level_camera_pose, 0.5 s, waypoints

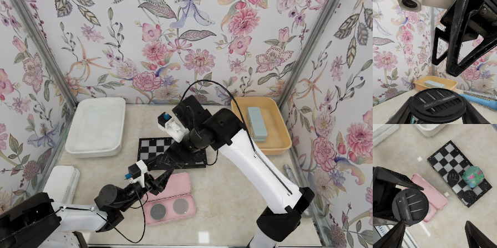R -15 582 381, -39 87 31, 60 -1 80, 80. L -60 634 360, 74 -32 59, 63 0 -78, 60. Camera 898, 1 77 64, 100 -1 0
R496645345461587531560499580080 L485658340574468559563500422060

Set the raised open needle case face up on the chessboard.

R493646341461587529560500580080 L492651341575463555559500419053
